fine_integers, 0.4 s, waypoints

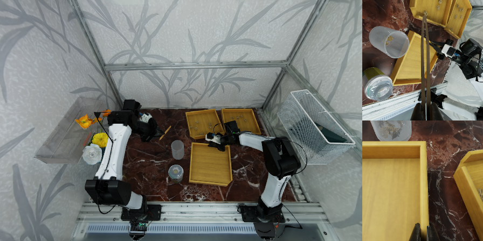R 370 -78 55, 16 72 -67, 99 -10 13, 9. L 288 191 297, 24 -65 -72, 30 -65 69, 8. Camera -125 69 888, 64 4 -76, 2 -100 -3
37028,-7783,5506,-18256,-17378,-9324,885,28776,19111,29690,23300,4892,1444,823

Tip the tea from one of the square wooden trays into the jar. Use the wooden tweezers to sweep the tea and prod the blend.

33580,-8119,2773,-18161,-17059,-7518,0,28774,19110,29700,23294,4916,1434,0
